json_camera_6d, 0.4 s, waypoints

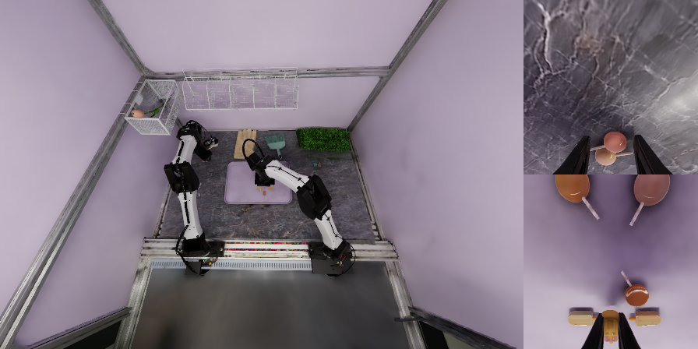R 16 54 879, 0 40 92, 100 2 -1, 15. L -349 -110 983, 1 34 94, 73 64 -24, 40. Camera 850, -3 -44 -90
{"right": {"position": [0.016, 0.054, 0.879], "rotation": [0.021, -0.917, 0.398, 1.000, 0.018, -0.013], "gripper": 0.015}, "left": {"position": [-0.349, -0.110, 0.983], "rotation": [0.680, -0.693, 0.239, 0.733, 0.637, -0.237], "gripper": 0.040}}

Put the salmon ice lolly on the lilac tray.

{"right": {"position": [0.021, 0.072, 0.904], "rotation": [0.022, -0.896, 0.443, 0.999, -0.001, -0.051], "gripper": 0.011}, "left": {"position": [-0.347, -0.094, 1.000], "rotation": [0.681, -0.680, 0.272, 0.732, 0.626, -0.267], "gripper": 0.038}}
